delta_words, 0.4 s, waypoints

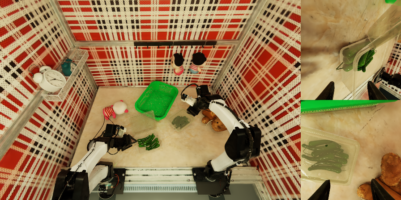R 282 711 493, -16 91 38, 63 -20 75, 65. L -121 809 286, 70 68 20, 65 -73 22, 52. Camera 871, 0 78 63, 100 1 0

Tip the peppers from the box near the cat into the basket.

R away 1 tipaway 0 close 1 L right 17 down 11 away 14 tipaway 2 ccw 1 close 1
